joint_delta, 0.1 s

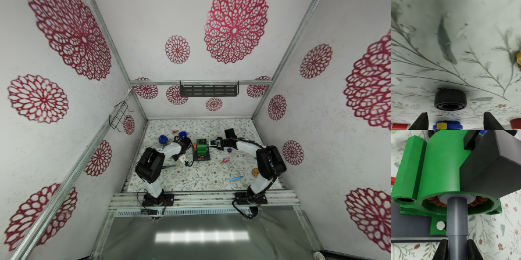R joints 17 100 59 -13 -42 -71, 356 -72 106, 24 77 -59, 91 4 42, 18. L joints -29 101 60 -43 -24 107, 310 210 38, 29 31 -90, -71 71 2, 55. Camera -137 65 878, 65 -1 -76, -2 -100 0

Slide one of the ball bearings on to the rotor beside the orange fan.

R500500500500500500482 L513527485559507516501
